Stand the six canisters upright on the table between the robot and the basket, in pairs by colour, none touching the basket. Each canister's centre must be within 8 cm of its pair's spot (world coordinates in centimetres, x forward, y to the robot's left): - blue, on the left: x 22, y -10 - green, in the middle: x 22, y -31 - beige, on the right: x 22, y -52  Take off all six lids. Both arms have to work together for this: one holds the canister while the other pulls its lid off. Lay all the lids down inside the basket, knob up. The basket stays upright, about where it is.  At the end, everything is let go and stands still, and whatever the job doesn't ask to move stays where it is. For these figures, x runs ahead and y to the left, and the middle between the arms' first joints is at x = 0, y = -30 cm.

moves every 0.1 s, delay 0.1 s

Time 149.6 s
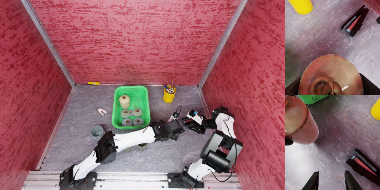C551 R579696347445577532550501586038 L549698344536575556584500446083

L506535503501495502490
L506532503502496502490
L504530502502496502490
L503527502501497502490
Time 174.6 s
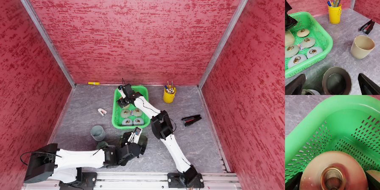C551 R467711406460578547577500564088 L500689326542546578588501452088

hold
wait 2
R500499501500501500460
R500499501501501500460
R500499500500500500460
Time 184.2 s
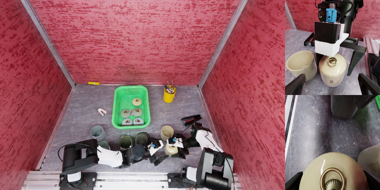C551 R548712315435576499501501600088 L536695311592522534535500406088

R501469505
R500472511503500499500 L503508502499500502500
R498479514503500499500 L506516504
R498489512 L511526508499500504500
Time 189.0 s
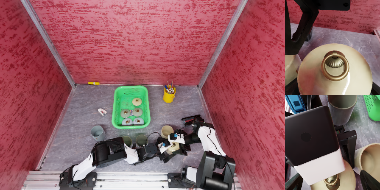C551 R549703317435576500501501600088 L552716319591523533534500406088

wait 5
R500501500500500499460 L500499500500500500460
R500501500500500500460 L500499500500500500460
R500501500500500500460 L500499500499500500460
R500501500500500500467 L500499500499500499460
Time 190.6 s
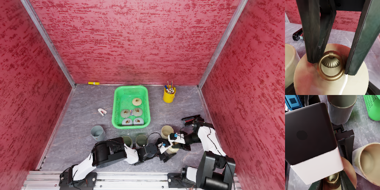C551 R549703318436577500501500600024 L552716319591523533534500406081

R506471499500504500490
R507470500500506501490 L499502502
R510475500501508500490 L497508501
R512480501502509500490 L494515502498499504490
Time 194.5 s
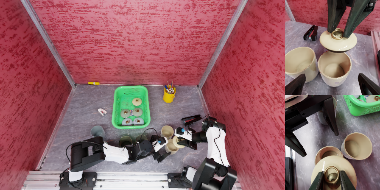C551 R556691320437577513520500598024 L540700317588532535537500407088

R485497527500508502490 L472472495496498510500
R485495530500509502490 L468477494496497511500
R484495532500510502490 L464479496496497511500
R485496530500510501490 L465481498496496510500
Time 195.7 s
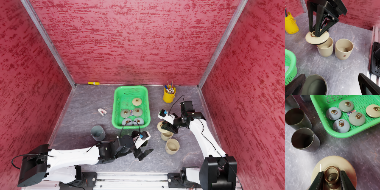C551 R533687342437575520536505593024 L511684315579546540546500411088

R473496548504514499490 L480517504498497505500
R472496549505513498490 L487511501498498503500
R471495549506513498490 L492504499
R470495548506512499490 L493503498
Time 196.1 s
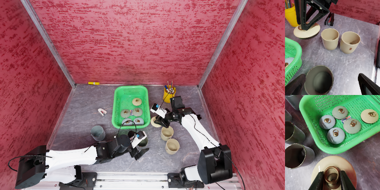C551 R523688352439576523542507590024 L506688317576550542549500413088

R470495547507512499490 L493503498
R469496547507511499490 L493503498
R468495547507511499490 L494503499
R467495547507510500490 L496503499
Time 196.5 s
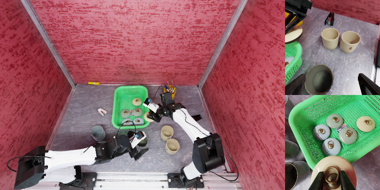C551 R512688361441577526547507588024 L505688317576550542549500413088

R468495547507510500490 L498503500
R468495546507510500490 L498502500
R469497545507511500490
R468498545507511500490
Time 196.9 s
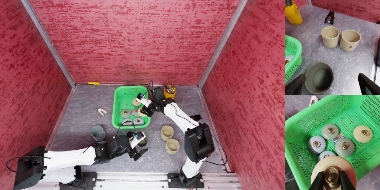C551 R501689371443577529551506586024 L504689316575551542549500413088

R469501545507511500490
R469503546507511500490
R470506545507512500490
R471508544507512501490
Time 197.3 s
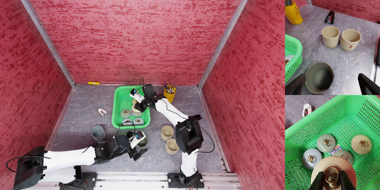C551 R491691380446578532556506582024 L504689316575551542549500413088

R472511544507512501490
R472512544508513501490
R473514544508513501490
R474516543508514501490
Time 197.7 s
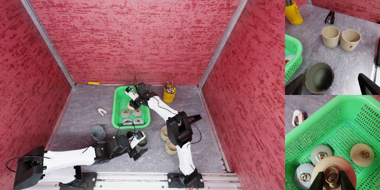C551 R482697389449578535562505578024 L504689316575551542549500413088

R475518542508514501490
R476519542507514501490
R476521540507514501490
R478521538507513500490
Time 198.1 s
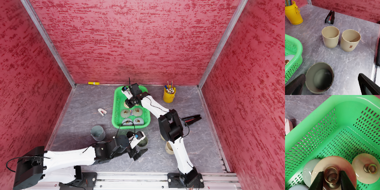C551 R474705397453578540568504573024 L504689316575551542549500413088

R486515528506511500490
R490515523506509500490
R493515519505508499490
R492514520506508500490
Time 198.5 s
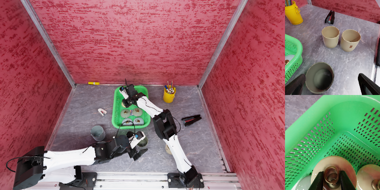C551 R469711403456579543573504569024 L504689316575551542549500413088

R491515519505507500490
R494511515505506500490
R495508514505505500490
R497506512505505500490
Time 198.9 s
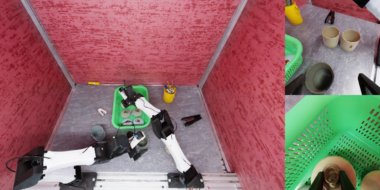C551 R468716405457579543574504567024 L504689316575551542549500413088

R497506512505505499490
R497509512505505499490
R497511511505504499490
R498511510505504499490
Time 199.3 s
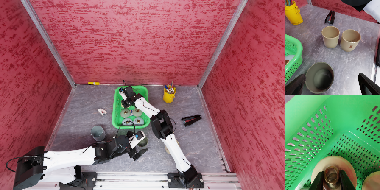C551 R467718405458580543575503566024 L504689316575551542549500413088

R498508511505504499490
R498506511505504500490
R498505511505504500490
R498503511506504500490
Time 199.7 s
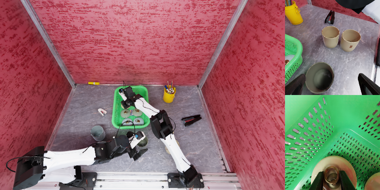C551 R467719404459580543575503566024 L504689316575551542549500413088

R498503511506504500490
R497503511506504500490
R497503510505503500490
R498503508504502501490
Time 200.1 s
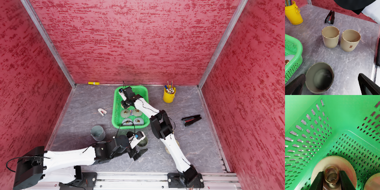C551 R467720405460580545576502565024 L504689316575551542549500413088

R499500506503502501490
R500500504
hold
R501502499
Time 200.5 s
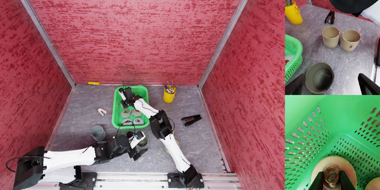C551 R467720407460578548577500564024 L504689316575551542549500413088

R501502499
R501501498
hold
hold
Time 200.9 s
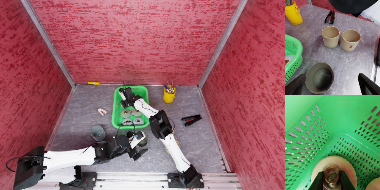C551 R467720407460578549577500563024 L504689316575551542549500413088

hold
hold
R501499499499500499514
R501499499499500499514
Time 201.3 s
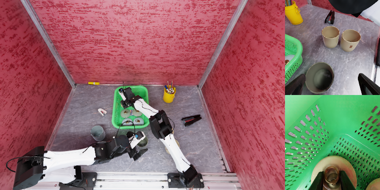C551 R467720408460578549577500563025 L504689316575551542549500413088

R501499499499500499511
hold
hold
hold
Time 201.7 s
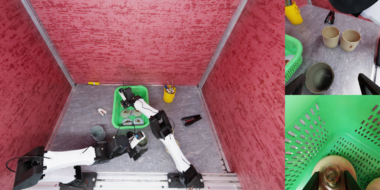C551 R467720407460578548577500563037 L504689316575551542549500413088

R503492497 L492499502500499501500
R506485495500502499500 L484499505500497501500
R513474489499503499500 L474499507499495502500
R521463483498505499500 L469502507498494504500
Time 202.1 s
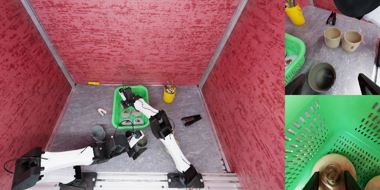C551 R468720406462579547578500563037 L502687318575549544551499414088

R521456482499505500500 L471506505497494505500
R522447485502506502500 L471509505497494506500
R524446486503506502500 L470511505496494507500
R526453485503506502500 L470511505496494507500
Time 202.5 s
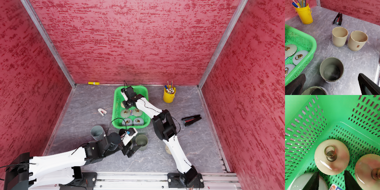C551 R474713400465582546580500560037 L493685320572550548556499417088

R529459484503506502500 L466508506496493506500
R533465483503505502500 L461509506496493506500
R536468483504505503500 L457509507495492507500
R535467484506504504500 L457510507495492507500
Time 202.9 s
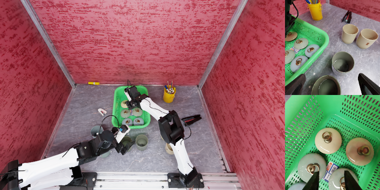C551 R482705393468583545582500557037 L483684324566551555564499423088

R534467485508504505500 L458510505494494508500
R532468486509503505500 L458512504494495508500
R532471485509502506500 L459512503494495508500
R532473485509502506500 L460512502494496507500
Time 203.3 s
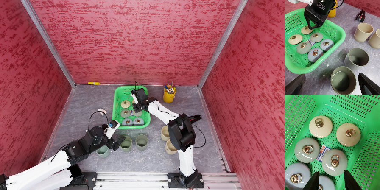C551 R494701385470583548585500553037 L468682329558554561573499432088

R533476484509501505500 L461512502493497507500
R531476484509500505500 L461512502493497506500
R530477483509499506500 L463510501493498506500
R530479482509498506500 L465507500493499505500
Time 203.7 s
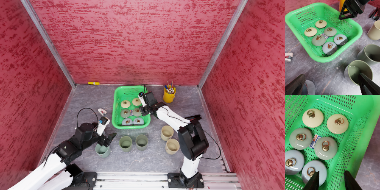C551 R506698378471581551587500550037 L454683333549557566580500440088

R530480481509498506500 L467503501494499504500
R529480481509498505500 L468499502495500503500
R529480480509498505500 L469494503496500502500
R530481480509498505500 L470492504497500501500
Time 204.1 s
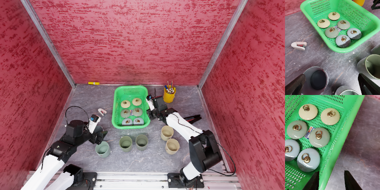C551 R518695371469578555588500548037 L439685336540562567586500449088

R531482479508498504500 L472493505497501501500
R531483478508498504500 L472493505497501501500
R531484477507497504500 L472496507497501501500
R531486475506497503500 L472496508497501500500
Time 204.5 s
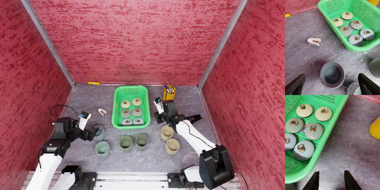C551 R529691364469574559589500546037 L426683339533563570590501457088

R531488474505497503500 L478495508498501499500
R530490472504497502500 L483494507499502499500
R530492470503498502500 L494494504500504499500
R529493470503498502500 L501494501501505499500
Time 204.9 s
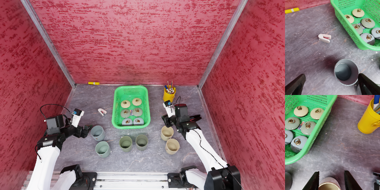C551 R542687358469570564590500544037 L416684342528566570593500463088

R529494469503497502500 L506494500500506498500
R527495470502497502500 L506495500500505498500
R516498476501496502500 L506495500500504498500
R510500479500495502500 L506495500499504498500
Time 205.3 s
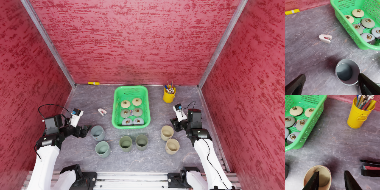C551 R554683351471567568592499539037 L415683342529565570592500461088

R508502481500495502500 L505496500499503499500
R509502481501496502500 L503498500
R508500483502496502500 L503500499
R502501486502495502500 L502501499
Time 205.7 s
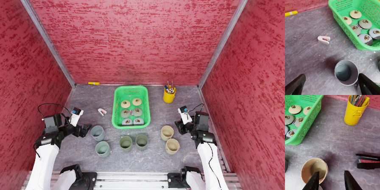C551 R559682346471567568592500539037 L416682343532565569591499459088

R500501488501495502500
R499502489501495501500
R500501490501496501500
R501499490502497501500
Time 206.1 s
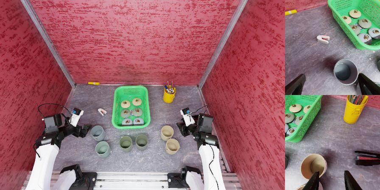C551 R561682344470567568592501540037 L416682342532565569591499459088

R502498490502497502500
R501498491503497502500
R498498493503496502500
R495498495503496501500
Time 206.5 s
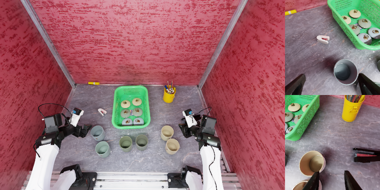C551 R564682342471567568592501539037 L416682342532565569591499459088

R494499496502496501500
R494499497502497501500
R495499497502497501500
R495499498503497501500
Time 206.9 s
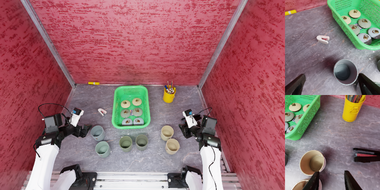C551 R564682342470567568592501539037 L416682342532565569591499458088

R496499498502497501500
R497501498
hold
hold
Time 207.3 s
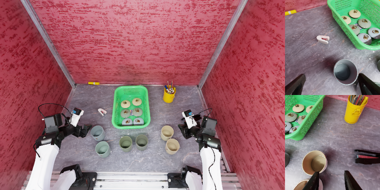C551 R562681341468566568591501542037 L416682342532565569591499458088

hold
hold
hold
hold
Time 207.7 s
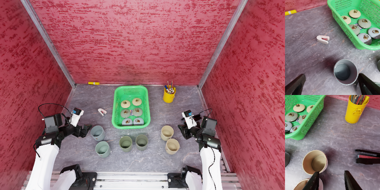C551 R562682341467566568591501542037 L416682342532565569591499459088

hold
hold
hold
hold
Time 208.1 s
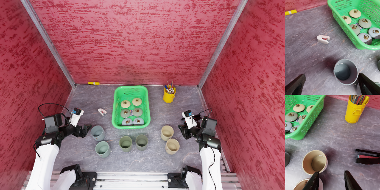C551 R562682341467566568591501542037 L416682342532566569591499459088

hold
hold
hold
hold
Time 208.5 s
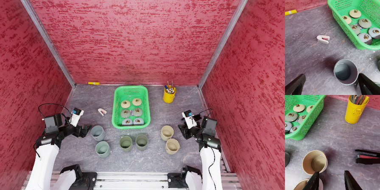C551 R562682341467566568591501542037 L416682342532566569591499459088

hold
hold
hold
hold
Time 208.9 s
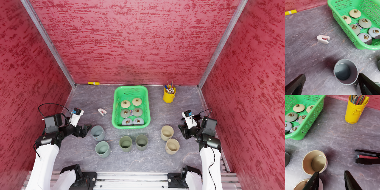C551 R562682341467565568591501542037 L416682342532566569591499459088

done
